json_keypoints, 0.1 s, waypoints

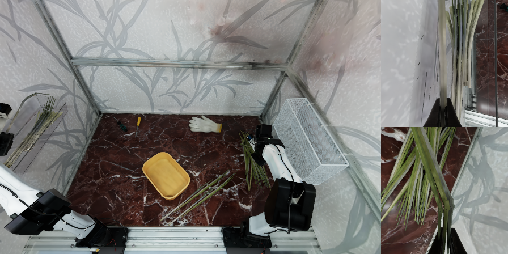R 320 -435 148, 24 -48 -84, 36 -76 54, 6. L 219 562 413, 54 39 -74, 4 -90 -44, 6. Camera -109 -39 895, 64 -2 -77, 0 -100 3
{"right": {"points": [291.2, -378.1, 249.1, 315.6, -425.4, 140.7, 325.0, -445.4, 154.7]}, "left": {"points": [153.3, 515.0, 502.6, 219.1, 550.1, 407.6, 218.1, 573.6, 419.3]}}

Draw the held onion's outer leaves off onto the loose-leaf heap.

{"right": {"points": [252.0, -400.1, 173.2, 275.8, -457.3, 69.7, 283.9, -474.9, 84.1]}, "left": {"points": [155.6, 524.5, 476.3, 193.7, 564.6, 369.1, 193.6, 586.3, 379.9]}}
